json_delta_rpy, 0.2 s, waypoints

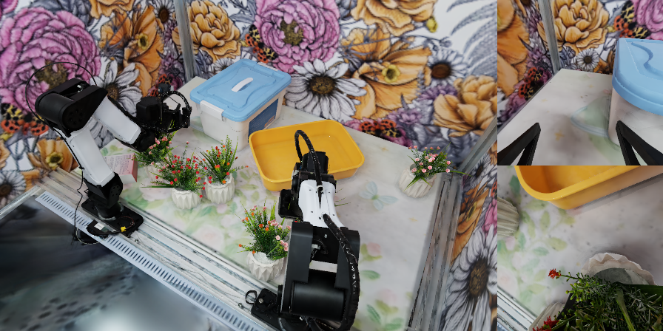R 230 -177 85, 26 34 -90, 46 -87 -19, 11. L 395 353 130, 94 27 -21, 28 -96 1, 95. Camera -265 -341 810, 59 35 -73, 51 -86 0

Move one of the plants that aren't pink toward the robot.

{"right": {"position": {"x": 9.2, "y": 7.3, "z": -0.5}, "rotation": {"roll": 2.0, "pitch": -3.6, "yaw": -0.2}, "grip": 0.00}, "left": {"position": {"x": 0.0, "y": 0.0, "z": 0.1}}}
